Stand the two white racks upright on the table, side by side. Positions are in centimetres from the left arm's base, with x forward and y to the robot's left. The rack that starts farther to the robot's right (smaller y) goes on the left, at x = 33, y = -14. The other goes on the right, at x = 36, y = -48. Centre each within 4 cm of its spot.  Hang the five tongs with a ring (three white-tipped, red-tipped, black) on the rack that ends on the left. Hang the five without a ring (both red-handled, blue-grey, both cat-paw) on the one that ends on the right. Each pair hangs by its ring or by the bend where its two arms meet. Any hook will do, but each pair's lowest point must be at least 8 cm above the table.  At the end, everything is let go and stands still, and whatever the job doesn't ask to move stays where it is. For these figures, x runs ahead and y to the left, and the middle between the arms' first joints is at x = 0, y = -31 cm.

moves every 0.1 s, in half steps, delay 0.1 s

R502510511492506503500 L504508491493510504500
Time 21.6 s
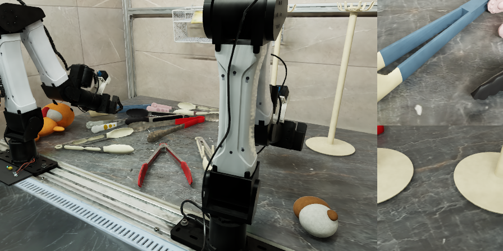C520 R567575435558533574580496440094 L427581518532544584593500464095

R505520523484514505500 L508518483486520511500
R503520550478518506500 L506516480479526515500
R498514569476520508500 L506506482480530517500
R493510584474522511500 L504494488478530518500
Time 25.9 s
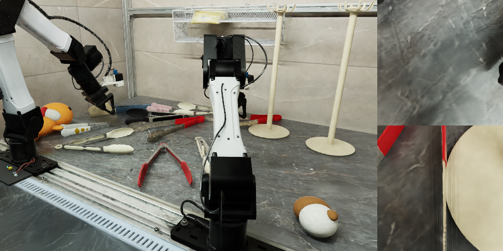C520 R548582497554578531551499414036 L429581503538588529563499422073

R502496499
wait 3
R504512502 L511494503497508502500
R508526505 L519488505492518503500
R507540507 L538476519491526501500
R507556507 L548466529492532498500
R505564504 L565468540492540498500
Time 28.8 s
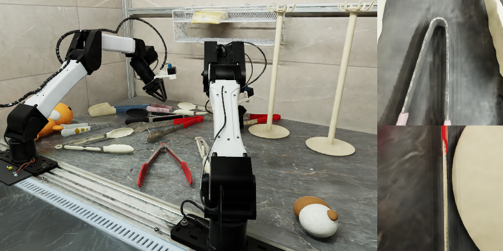C520 R549594498555576533552500414004 L478581544557582498488506401027

R496502493 L506504494
R496502493 L506504494
R497504495 L506504494
R496504498 L506504494
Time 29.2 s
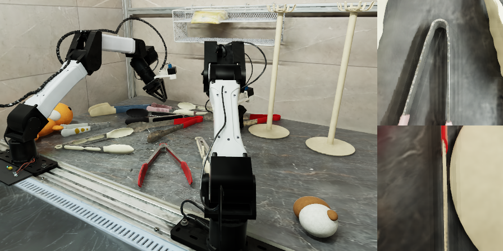C520 R549594498555577532552499414004 L478581544557582498487506401027

R496504498 L504504495
R497504499 L502502496
R497504499
R497504499
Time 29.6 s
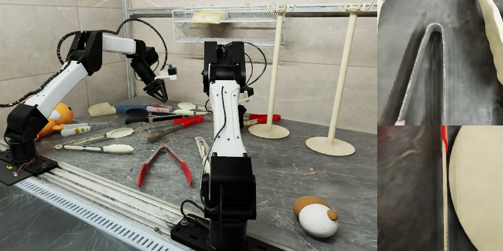C520 R549594498555577532552498414004 L479581543558581496486505401027

R497504499
R497504499
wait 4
R494486490496500500497 L504502500500498500500
R488468481493500500497 L511506498500494500500
R473436475492498503497 L517522497500492500500
R459408469492496503497 L520534497500490500500
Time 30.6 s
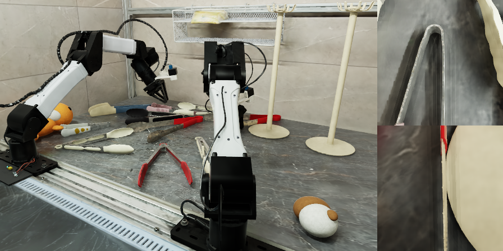C520 R549594497555578530551497414004 L480584542558582495487504401027

R438376454491486508497 L518528506503490501500
R419348442490476511497 L515518517508492497500
R425340424490454518497 L508516521509492499500
R441338419494436525497 L503526517507492500500
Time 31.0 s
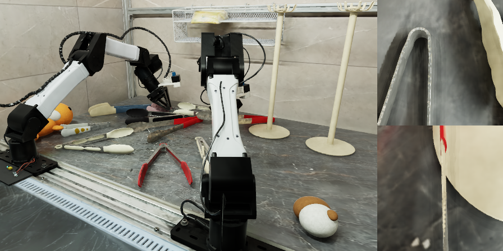C520 R539585486544587523559491420004 L482589541558581495488503401027

R472356409500422526497 L500528514506492501500
R492374411510416527497 L498528513504494502500
R518400400516414523497 L500520514506494501500
R526414397524414520497 L498518513504494502500
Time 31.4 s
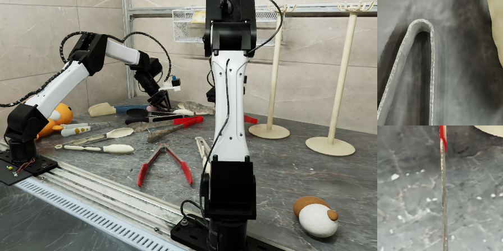C520 R536574463517596522583498445004 L483592542559581497489504401027

R534424399535418511497 L496520509502494503500
R541432399543424504497 L495518508502494503500
R566446412552438493497 L494518506500494504500
R587454427560450486497 L494516506500494504500
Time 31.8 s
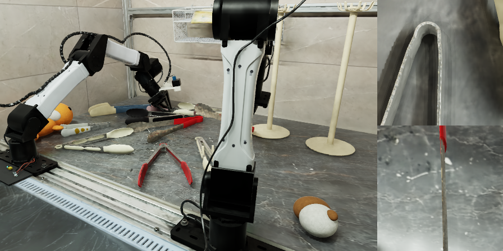C520 R544572436496596528594513469004 L483593542559580497489505401027

R606464451563462477497 L495512508500494504500
R617470468564468470497 L495512508500494504500
R617468484560470463497 L496512505500496504500
R619466490558472457497 L497510502
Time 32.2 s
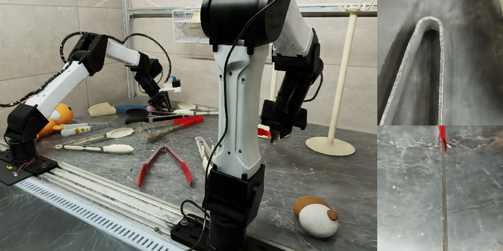C520 R560577420494590543595518476004 L483594542559581498490505401027

R611468497551474454497 L497510502
R606476496548478452497 L497508499
R585496504538480455497 L497508499
R569516509530484460497 L497508499
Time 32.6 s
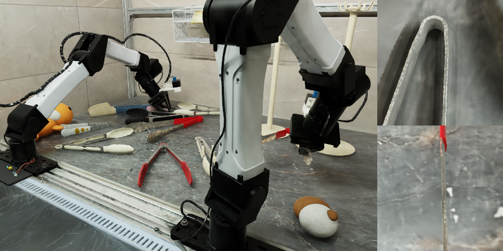C520 R574581413502583556597512480004 L483594543559581499491505401027

R549522519524486466497 L497508499
R541516524522488470497 L497508499
R535504530520490471497 L497508499
R537498529519492474497 L497508499
